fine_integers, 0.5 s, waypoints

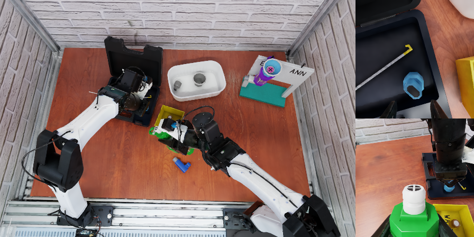R 273 14 188, 26 85 -46, 96 -29 2, 44. L 427 123 71, 30 -16 -94, -48 -88 0, 40. Camera 67 -30 911, 34 0 -94, 2 -100 1
27250,1404,18791,-18138,-13616,-11113,4389,42712,12342,7111,29198,-7514,5133,3999

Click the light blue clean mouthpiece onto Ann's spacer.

27264,1414,18816,-18123,-13595,-11126,0,44104,11814,3068,29311,-7228,5116,3942
